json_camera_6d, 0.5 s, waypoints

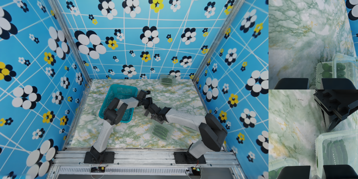R 223 236 872, 10 22 97, 50 -85 14, 0. L 177 181 968, 81 27 52, 58 -23 -78, 0. Camera 875, -1 -64 -77
{"right": {"position": [0.223, 0.236, 0.872], "rotation": [-0.859, -0.476, 0.191, 0.504, -0.852, 0.142], "gripper": 0.000}, "left": {"position": [0.177, 0.181, 0.968], "rotation": [0.093, -0.934, 0.345, 0.582, -0.230, -0.780], "gripper": 0.000}}

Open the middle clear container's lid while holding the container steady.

{"right": {"position": [0.234, 0.214, 0.862], "rotation": [-0.886, -0.425, 0.187, 0.423, -0.905, -0.052], "gripper": 0.000}, "left": {"position": [0.195, 0.165, 0.966], "rotation": [0.083, -0.951, 0.299, 0.560, -0.203, -0.803], "gripper": 0.000}}
